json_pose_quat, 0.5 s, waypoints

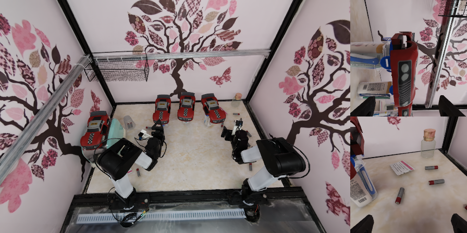R 374 -315 107, 94 -17 -28, -19 -98 -4, 92. L 372 145 174, 100 -9 3, -2 0 100, 79. Camera -150 49 860, 65 0 -76, -3 -100 -3
{"right": {"position": [0.374, -0.315, 0.107], "rotation": [0.042, 0.796, -0.091, 0.597], "gripper": 0.092}, "left": {"position": [0.372, 0.145, 0.174], "rotation": [0.528, 0.514, 0.472, 0.483], "gripper": 0.079}}

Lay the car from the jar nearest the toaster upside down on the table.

{"left": {"position": [0.437, 0.139, 0.175], "rotation": [0.531, 0.515, 0.470, 0.481], "gripper": 0.078}}
